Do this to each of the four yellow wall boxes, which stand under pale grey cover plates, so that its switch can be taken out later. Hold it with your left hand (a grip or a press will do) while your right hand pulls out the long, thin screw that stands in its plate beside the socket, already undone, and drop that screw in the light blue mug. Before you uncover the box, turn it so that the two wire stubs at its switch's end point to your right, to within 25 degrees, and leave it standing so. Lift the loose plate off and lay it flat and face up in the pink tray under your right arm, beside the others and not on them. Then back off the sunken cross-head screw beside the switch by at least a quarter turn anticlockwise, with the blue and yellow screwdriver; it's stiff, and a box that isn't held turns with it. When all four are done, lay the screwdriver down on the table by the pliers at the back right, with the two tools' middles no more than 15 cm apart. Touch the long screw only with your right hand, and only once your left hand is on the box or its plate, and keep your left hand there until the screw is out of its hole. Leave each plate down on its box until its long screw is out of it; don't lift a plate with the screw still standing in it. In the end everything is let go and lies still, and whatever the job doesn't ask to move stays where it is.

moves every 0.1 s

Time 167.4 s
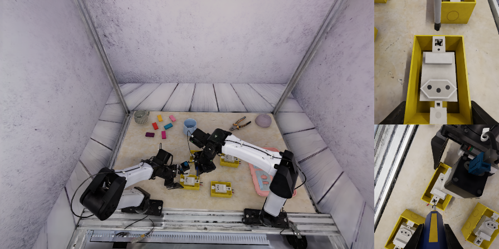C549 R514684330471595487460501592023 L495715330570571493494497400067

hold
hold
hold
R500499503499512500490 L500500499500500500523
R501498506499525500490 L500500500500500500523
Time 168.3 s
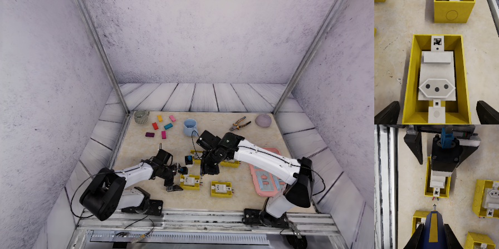C549 R521679328468595502504500600022 L494715329569572492494495400088

R546502499500559499490 L497467499496496502500
R548507499500560499490 L506454508499492501500
R545511500501560499490 L534460502500492499500
R541511501502560500490 L555473492499493499500
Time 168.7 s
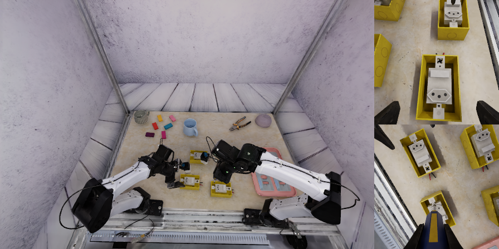C549 R537679323474595517554500584022 L500704328570572494495497400088

R537511502502560500490 L569486485499494499500
R537512503502561499490 L576487494502492497500
R537511502502561499490 L574486503505492494500
R538511500502561499490 L571486506505494492500
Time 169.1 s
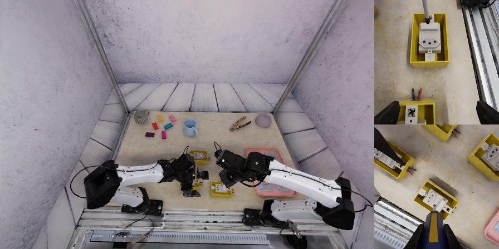C549 R546682320486595527589500545022 L519705318565575489490494401088

R537510499502556499490 L553491507504496493500
R535509499503551499490 L537495505503498495500
R526508501503537499490 L523493506503498495500
R518507502503525498490 L516490507503498495500
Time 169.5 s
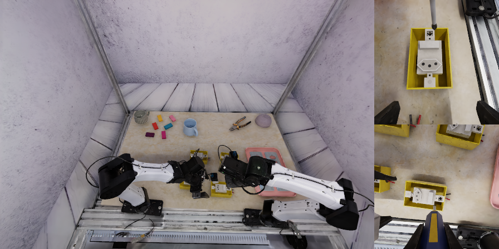C549 R553683317498596530600501504023 L528707317566575489490494401088

R512506504503515497490 L513488508503498495500
R508505505504509497490 L512487508503498495500
R507504506504506496490 L512488507503498495500
R506504506504504496490 L511488507503498495500
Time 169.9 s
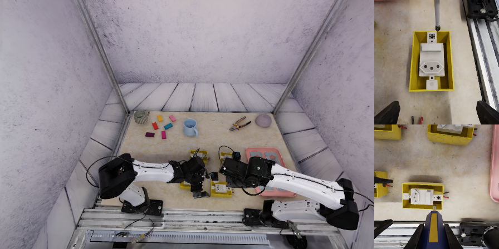C549 R554683317500595530600502496023 L529706318567574491491496400088

R506504506503503496490 L510490506502498496500
R505504505503502496490 L506494504
R503503504502502497490 L503498501
R501502503
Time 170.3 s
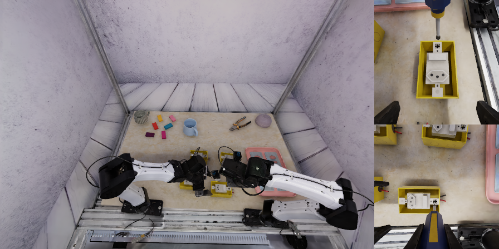C549 R556684318503595533600499493023 L531704320569572493493498400088

L499502499
hold
hold
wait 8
R499503500 L508504502501500498500
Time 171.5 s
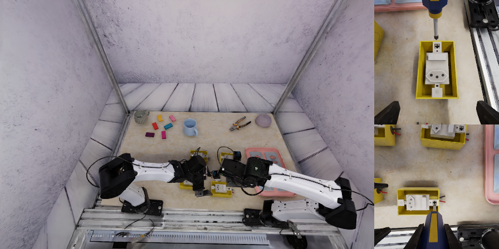C549 R556684318504594533600498493023 L531704320569572493493498400088

R497505500500500502490 L517508503502500496500
R498508500500500501490 L520516503501500496500
R499508499 L520520501501500497500
R499505500 L513520500501500498500
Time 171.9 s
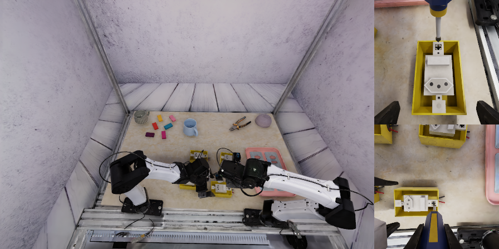C549 R556687318505594532600497493023 L536711320569572492492497400088

R498502500 L506521498500500500500
R498499501 L502513499
R498498500 L500507499
R498498500
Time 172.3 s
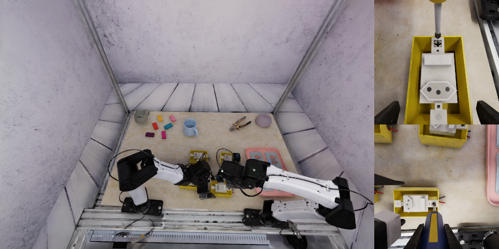C549 R556688318505594533600497493023 L537715319569572492492497400088

R499498500
R499498500 L498502499
L498502499
L498502499
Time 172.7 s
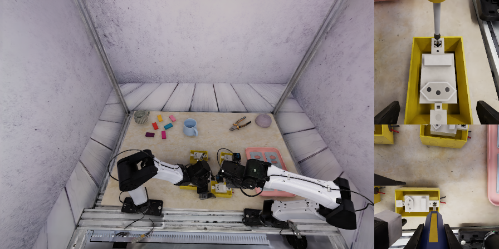C549 R556687318504594533600498493023 L537715319569572492492497400088

hold
L499500500500500500464
L500500500500500500464
L500500500500500500480
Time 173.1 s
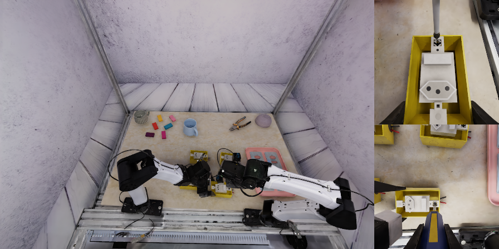C549 R556687318504594533600499493023 L537716319569572492492497400067

L500500500500500500487
L500500500500500500486
L500500500500500500486
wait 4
R499503500
R499505500
R499508500
R499509500
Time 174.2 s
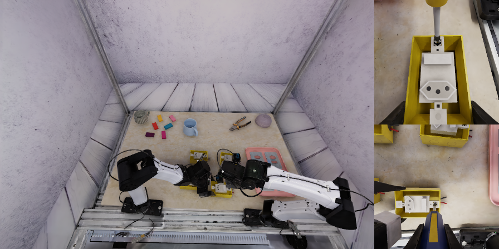C549 R556689318504594533600499493023 L537716319569572493492497400067

R499510500
R498509500
R499510500
R500509500500499500490
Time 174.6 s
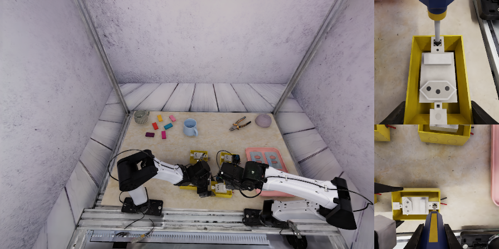C549 R556691318504594533600498493023 L537716319569572493492497400067

R500507500
R500505500
R499505500
R499505500
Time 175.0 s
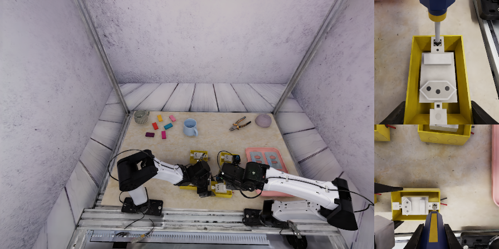C549 R556692318503594533600499493023 L537716319569572493492497400067

R499505500
R499505500
R499505500
R499504500
R496504499499486498490
R493503498498473498490
R492502497498460499490
R491502496498453500490
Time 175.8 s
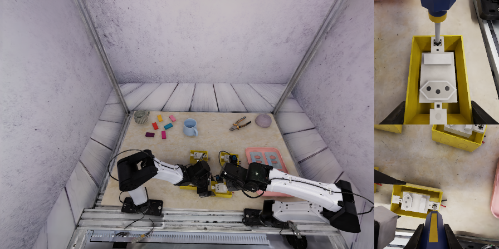C549 R556692318497594533599498516022 L537716319569572493492497400067

R491501495498449501490
R491501493498445501490
R492501493499444500490
R493501492499442500490
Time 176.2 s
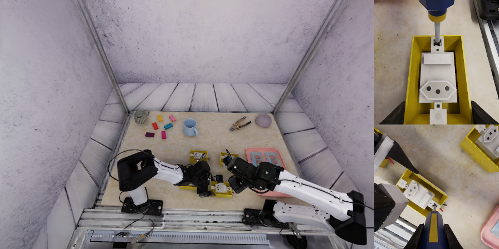C549 R556692319482594528582499557022 L537716319569572493492497400067

R493501491499442500490
R494501490499442501490
R495501490499441501490
R496501489499441501490
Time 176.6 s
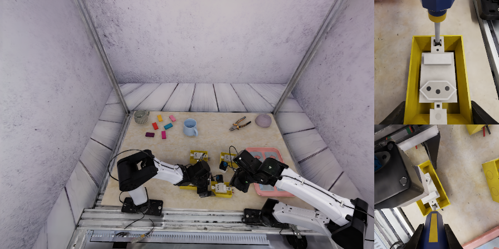C549 R556692319471594516545499589022 L537716319569572493492497400067

R497501489499442501490
R498500490500442501490
R500500490500443501490
R501500491500443501490
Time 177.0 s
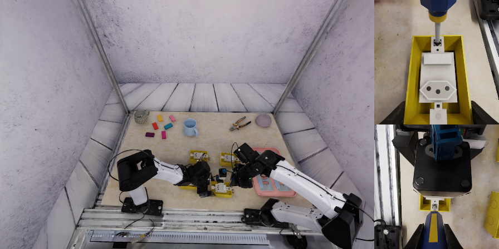C549 R555692319468595500496499600022 L537716319569572493492497400067

R501500493499447501490
R502501494499451500490
R501501496499464500490
R500501498499476500490
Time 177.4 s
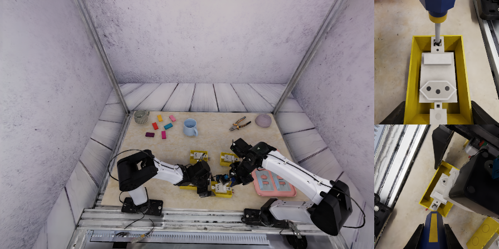C549 R555692319471595486456500590023 L537716319569572493492497400067

R501501499498487501490
R500501499498492501490
R500500500498501500490
R499500501498508500490
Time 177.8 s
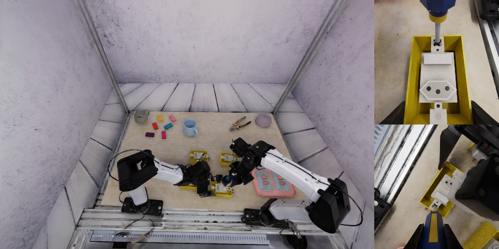C549 R555692319472595484451500587023 L537716319569572493492497400067

R499499501498510500490
R500499500498509500490
R500499499499506500490
R500499498499504500490
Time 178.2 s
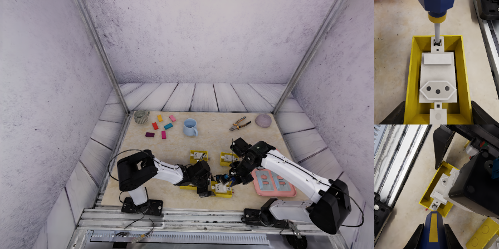C549 R555692320471595486457500590023 L537716319569572493492497400067

R502491496498502500490
R504484494497502499490
R502477497498501500490
R499472500500500501490
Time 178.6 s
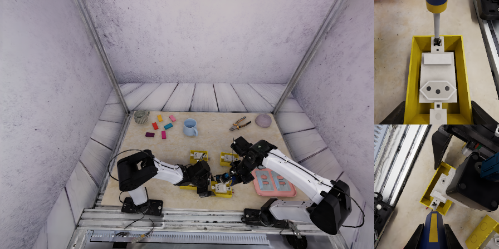C549 R555688320471595487458500591023 L537716319569572493492497400067

R499479499
R501488497
R503494495
R502495496
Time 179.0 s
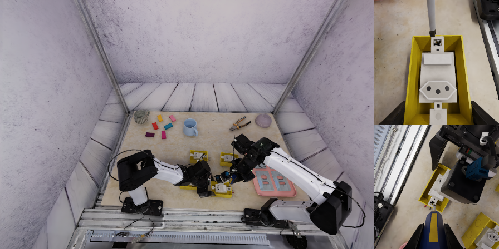C549 R555685320470595488458499591023 L537716319569572493492497400067

R501495496
R501495497
R500495498
R500496498
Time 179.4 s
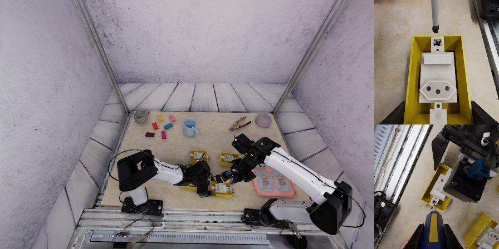C549 R555684320471595487458500591023 L537716319569572493492497400067

R500498499
hold
hold
hold
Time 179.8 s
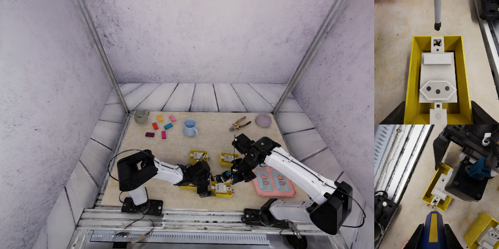C549 R555684319471595486458500591023 L537716319569572493492497400067

hold
R499498504499513500490 L500500500500500500523
R499497508499525500490 L500500500500500500523
R503494517499540500490 L500500500500500500518
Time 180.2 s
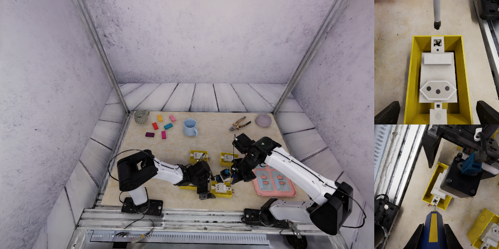C549 R555684320470595488469502595022 L537716319569572493492497400088

R506492525501550501490
R514493537502556500490 L493490497500502502500
R518496546502558499490 L485480494499504504500
R522500554502559499490 L486466507499506502500
